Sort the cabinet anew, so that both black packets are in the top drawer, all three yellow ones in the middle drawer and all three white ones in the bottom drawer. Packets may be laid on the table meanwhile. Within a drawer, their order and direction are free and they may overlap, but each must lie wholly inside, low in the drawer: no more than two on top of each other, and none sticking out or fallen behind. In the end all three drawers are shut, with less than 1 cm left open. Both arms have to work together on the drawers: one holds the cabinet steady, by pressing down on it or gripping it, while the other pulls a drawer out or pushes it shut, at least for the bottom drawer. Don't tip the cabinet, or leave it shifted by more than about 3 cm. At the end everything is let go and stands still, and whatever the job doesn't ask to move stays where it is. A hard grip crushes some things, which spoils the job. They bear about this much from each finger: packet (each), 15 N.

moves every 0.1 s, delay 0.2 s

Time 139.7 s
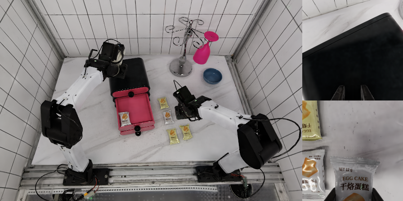C559 R543708354495593537598498517039 L463670395517577561596499474022

R495523502500496503500 L499523494493501503500
R496516500500497502500 L499523494493501503500
R497511500500497501500 L500523494493501502500
R499509499 L500523494493501502500
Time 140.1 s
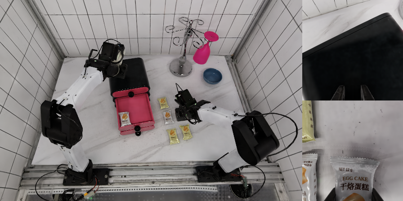C559 R542713356492592538598500520039 L463670395517577561596499474022

R499509498 L499523494493500503500
R500509497 L500523494493501503500
R500509497 L500523494493501502500
R500508497 L500523494493501502500
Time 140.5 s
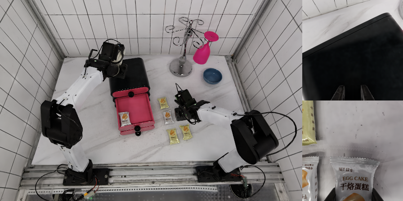C559 R541714356492592538598500521039 L463670395517577561596499474022

R500505498 L500523494493501502500
L499523494493501503500
L500523494493501503500
L499523494493500503500
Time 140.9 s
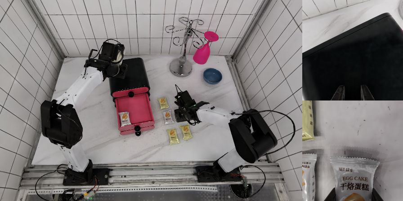C559 R541716355491592537597501523039 L463670395517577561596499474022

L500523494493501502500
R501500499500501500513 L500523494493501502500
R501499499500501500513 L500523494493501502500
R501499500500501500508 L499523494493500503500
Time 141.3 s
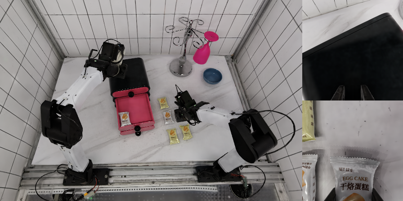C559 R541716355491592537597501523044 L463670395517577561596499474022

L499523494493500503500
R498483500 L500523494493501502500
R495467499 L500523494493501502500
R479447498 L500523494493501502500
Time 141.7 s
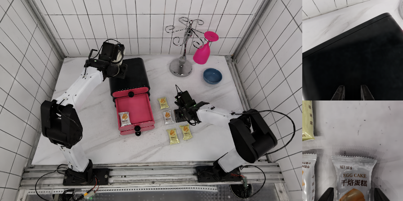C559 R542716355491592537597501523051 L463670395517577561596499474022

R464431498 L500523494493501503500
R452430491 L500523494493501503500
R452437484 L499523494493500502500
R452451479497503498500 L500523494493501502500
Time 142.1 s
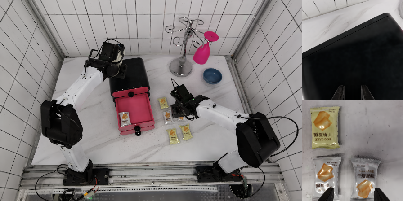C559 R533701356488591539597502524051 L463670395517577561596499474022

R449464478495503497500 L500523494493501502500
R444483475494503498500 L499523494493501503500
R440494474495503500500 L500523494493501503500
R439501475496502501500 L500523494493501503500
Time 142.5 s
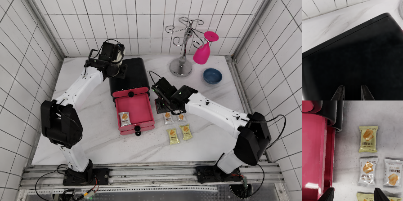C559 R509683351484591538596506527051 L463670395517577561596499474022

R438502477498502503500 L500523494493501502500
R442500482499502504500 L500523494493501502500
R447499485500502504500 L500523494493501502500
R457498489500502504500 L500523494493501503500
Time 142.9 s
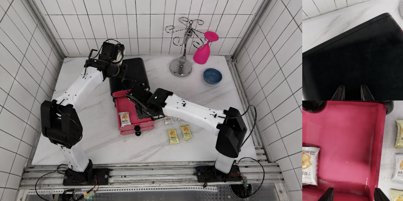C559 R488685342480592534595510529051 L463670395517577561596499474022

R464498490500502503500 L500523494493501503500
R475498492 L499523494493501503500
R481498493 L500523494493501502500
R490498495 L500523494493501502500
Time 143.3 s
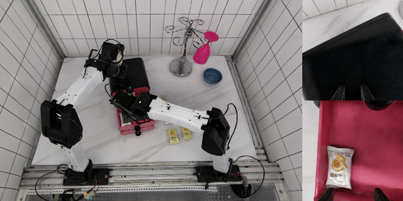C559 R477685339476591533595514528051 L463670395517577561596499474022

R496498496 L499523494493500503500
R498498497 L500523494493501503500
R498498497 L500523494493501502500
R498498498 L500523494493501502500
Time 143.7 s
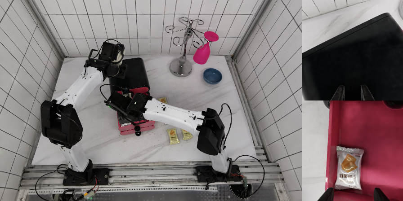C559 R474685338476592532595515527051 L463670395517577561596499474022

R497498498 L500523494493501502500
R498498498 L499523494493500503500
L500523494493501503500
L500523494493501502500
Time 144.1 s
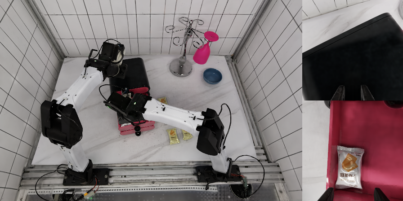C559 R473684337476591533595515527051 L463670395517577561596499474022

L500523494493501502500
L500523494493501502500
L500523494493501503500
L500523494493501503500
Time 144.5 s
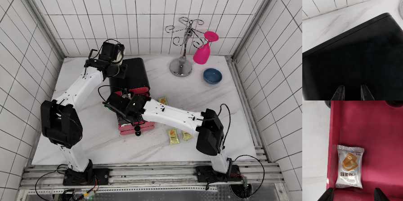C559 R473684337477591534595514527051 L463670395517577561596499474022

R499503501 L499523494493500503500
R499506502 L500523494493501502500
R499507503 L500523494493501502500
R498509504 L500523494493501502500
R499511504 L500523494493501503500
R500511504 L499523494493500503500
R501513504 L499523494493500503500
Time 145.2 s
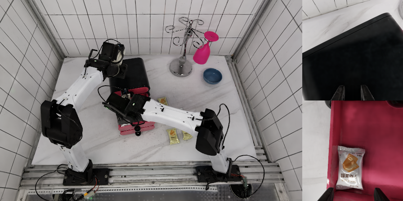C559 R473685337477591534595514527051 L463670395517577561596499474022

R501515505 L500523494493501502500
R502515505 L500523494493501502500
R501515505 L500523494493501502500
R501515505 L500523494493501502500
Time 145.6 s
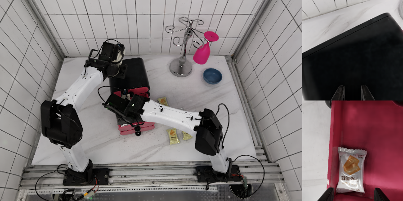C559 R472687338477591534595514527051 L463670395517577561596499474022

R502513505 L499523494493501503500
R503514505 L499523494493500503500
R503515506 L500523494493501503500
R503514506 L500523494493501502500
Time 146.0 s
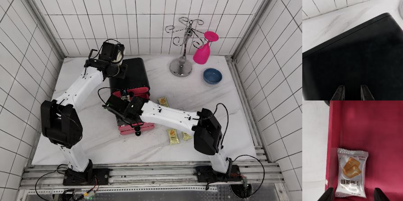C559 R471689338477591534595514527051 L463670395517577561596499474022

R501515506 L500523494493501502500
R500515506 L500523494493501502500
R500514505 L500523494493501503500
R499513505 L500523494493501503500
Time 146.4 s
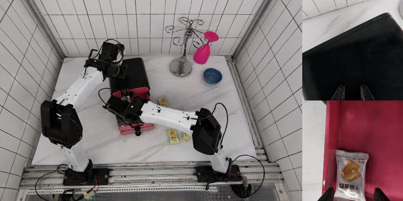C559 R471691339477591534595514527051 L463670395517577561596499474022

R498512504 L499523494493500503500
R499511504 L500523494493501502500
R498511503 L500523494493501502500
R498510503 L500523494493501502500
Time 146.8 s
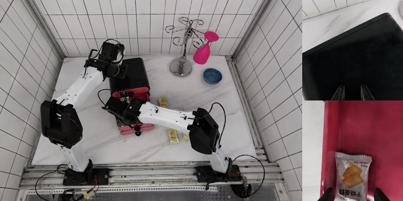C559 R470694339477591534595514527051 L463670395517577561596499474022

R498509503 L500523494493501503500
R502510503501501496500 L500523494493501503500
R505510503501503492500 L500523494493501502500
R508509504502505490500 L500523494493501502500
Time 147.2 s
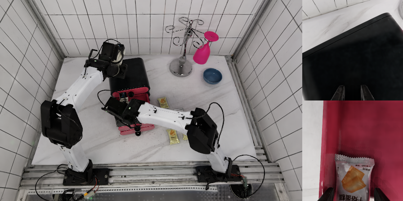C559 R469696339478591534595513527051 L463670395517577561596499474022

R510506503502505489500 L500523494493501503500
R510504501501504491500 L500523494493501502500
R509503499501502493500 L499523494493501502500
R508503499500502496500 L500523494493501503500
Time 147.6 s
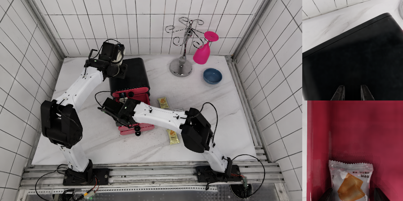C559 R471698341488592537597504523051 L463670395517577561596499474022

R506502498500501497500 L500523494493501503500
R504502499 L499523494493500502500
R503502499 L500523494493501502500
R503502499 L500523494493501502500
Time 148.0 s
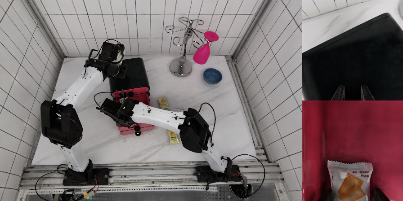C559 R472698341490592538598501522051 L463670395517577561596499474022

R502502499 L499523494493501503500
R502502499 L500523494493501503500
R501502499 L500523494493501502500
R501502499 L500523494493501502500
R501502499 L500523494493501502500
R501502499 L500523494493501503500
R501502500 L500523494493501503500
L499523494493501502500
L500523494493501502500
L500523494493501503500
L499523494493500503500
R501501500500500500495 L499523494493501502500
R501501500500500500495 L500523494493501502500
R501500500500500500495 L500523494493501502500
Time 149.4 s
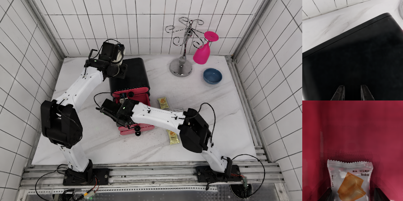C559 R472699341492592538598500522051 L463670395517577561596499474022

R501500500500500500495 L500523494493501503500
R501500500500500500495 L500523494493501503500
R501500500500500500495 L500523494493501502500
L500523494493501502500
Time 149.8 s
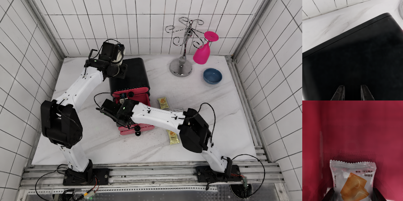C559 R472699341491592538598500522043 L463670395517577561596499474022

L500523494493501502500
L500523494493501502500
L500523494493501503500
L500523494493501502500
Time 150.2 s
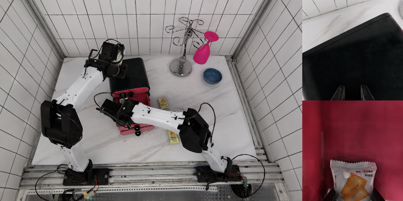C559 R472699342491592539598501522042 L463670395517577561596499474022

R501499498 L500523494493501502500
L500523494493501503500
L500523494493501503500
L499523494493500503500
L500523494493501502500
L500523494493501502500
L500523494493501502500
L500523494493501503500
L500523494493501503500
L500523494493501502500
R507483500 L500523494493501502500
R513467502 L500523494493501502500
R526447508 L500523494493501503500
R533428515503500504500 L499523494493501503500
R550435523504499506500 L500523494493501502500
R563451528505499506500 L500523494493501502500
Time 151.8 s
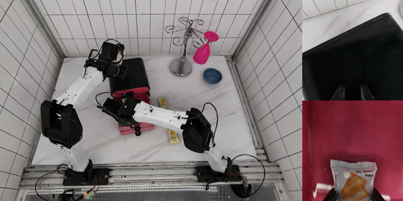C559 R478695340496593535598496522042 L463670395517577561596499474022

R572476530504499504500 L500523494493501503500
R568490534503498504500 L500523494493501503500
R559499539505496506500 L500523494493501502500
R553502544507495507500 L500523494493501502500
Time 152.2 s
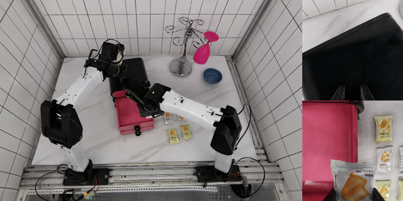C559 R507683347499594533598495518042 L463670395517577561596499474022

R541513553509495508500 L500523494493501502500
R530522563511494508500 L499523494493501503500
R520531568512494508500 L500523494493501503500
R516536571513493507500 L500523494493501502500
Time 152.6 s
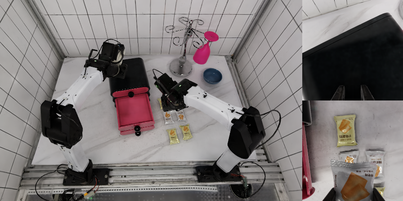C559 R527690356499595531598496517042 L463670395517577561596499474022

R510539566512494506500 L500523494493501502500
R507538559512494506500 L499523494493500503500
R500532545510495505500 L500523494493501503500
R496527535509496505500 L500523494493501502500
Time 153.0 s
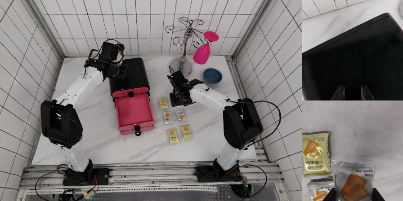C559 R537705370496595532598498518042 L463670395517577561596499474022

R492518527508497504500 L500523494493501502500
R492513523507498504500 L500523494493501502500
R494504522508499504500 L500523494493501503500
R495499521508499504500 L500523494493501502500
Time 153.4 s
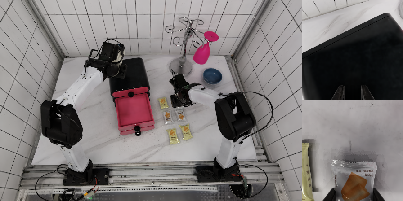C559 R538716374494595531598499521042 L463670395517577561596499474022

R496497520507499503500 L500523494493501502500
R496496520507500503500 L500523494493501503500
R496496520507500503500 L500523494493500503500
R496496520507500503500 L500523494493501502500
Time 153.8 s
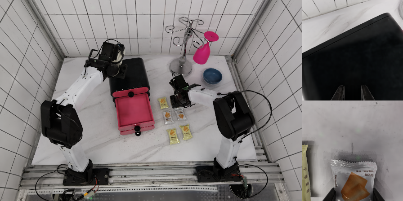C559 R537717375493595532598500522042 L463670395517577561596499474022

R496496518506500502500 L500523494493501502500
R496496514504500502500 L500523494493501502500
R496495510504500501500 L499523494493500503500
R497494508503500501500 L500523494493501502500
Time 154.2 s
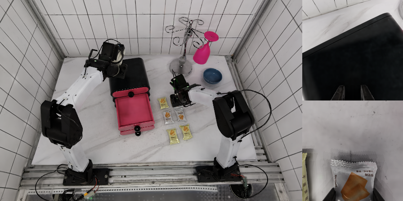C559 R537718378492593535598500522042 L463670395517577561596499474022

R498495504 L500523494493501502500
R500497502 L500523494493501502500
L500523494493501503500
L500523494493501503500
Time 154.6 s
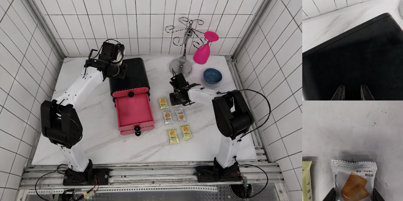C559 R536716380490592537597501522042 L463670395517577561596499474022

L500523494493501502500
R501500499500500500511 L500523494493501502500
R501499499500500500511 L500523494493501502500
R501499499500500500507 L500523494493501503500
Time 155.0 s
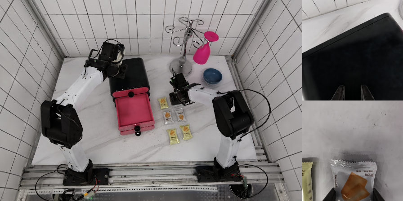C559 R536716380490592537597501522044 L463670395517577561596499474022

L500523494493501503500
R497483498 L499523494493501502500
R494466496501500500500 L500523494493501502500
R476464491505500501500 L500523494493501503500
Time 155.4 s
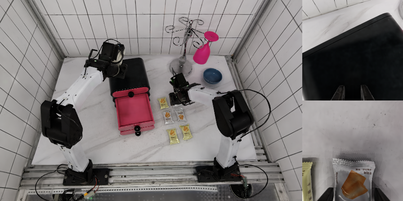C559 R536716380491592537597501522052 L463670395517577561596499474022

R461468485510501502500 L500523494493501503500
R453482480510501502500 L499523494493501502500
R457495479509502502500 L500523494493501502500
R477505487507505501500 L500523494493501503500
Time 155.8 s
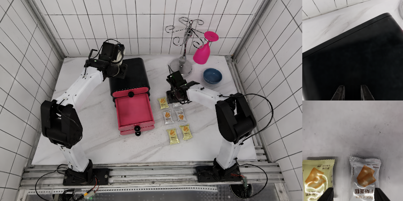C559 R526707377488589543597501525052 L463670395517577561596499474022

R490507494506506501500 L500523494493501503500
R497504500504505501500 L500523494493501502500
R499502501503504501500 L500523494493501502500
R498502499502502500500 L500523494493501503500
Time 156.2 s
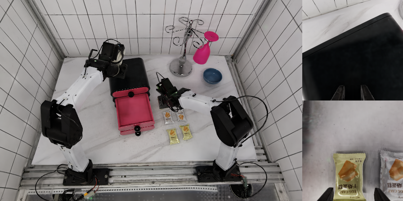C559 R520709373488587547597501523052 L463670395517577561596499474022

R499503498 L500523494493501502500
R499503497 L499523494493500502500
R499504496 L500523494493501503500
R499504496 L500523494493501502500
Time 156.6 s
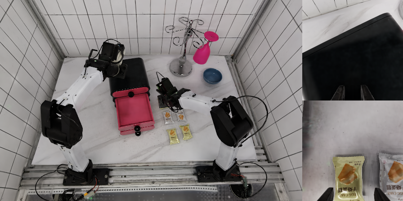C559 R520708374488587549597501522052 L463670395517577561596499474022

R499503497 L500523494493501502500
L499523494493500503500
L500523494493501502500
L500523494493501502500
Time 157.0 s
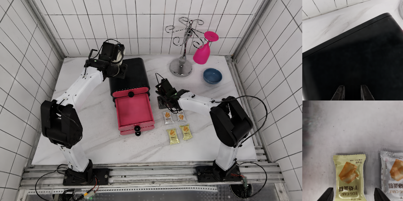C559 R520709373489586549598500522052 L463670395517577561596499474022

R499504500 L500523494493501502500
R498506501500498500500 L500523494493501503500
R498507501 L500523494493501503500
R497510501499496500500 L500523494493501502500
R497512502499496499500 L500523494493501502500
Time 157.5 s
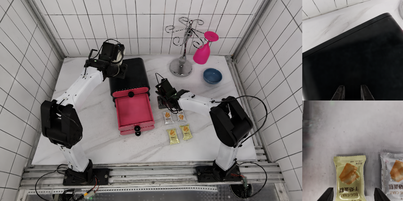C559 R519709374488586550598501521052 L463670395517577561596499474022

R496511501499495499500 L500523494493501503500
R496511501498495500500 L500523494493501502500
R496511501499495500500 L499523494493501502500
R497510501499495500500 L500523494493501503500
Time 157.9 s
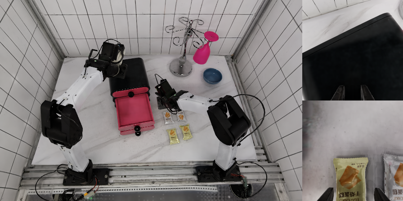C559 R519711374488586550597500523052 L463670395517577561596499474022

R497511500498496500500 L500523494493501503500
R498512500498496500500 L500523494493501502500
R498511500498496501500 L500523494493501502500
R498511500498497501500 L500523494493501502500
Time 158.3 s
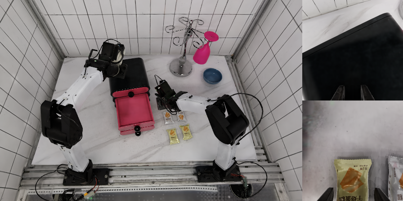C559 R518713374487586550597500525052 L463670395517577561596499474022

R499512500499497501500 L500523494493501502500
R499511501 L500523494493501503500
R500512500 L500523494493501503500
R499512501 L500523494493501502500
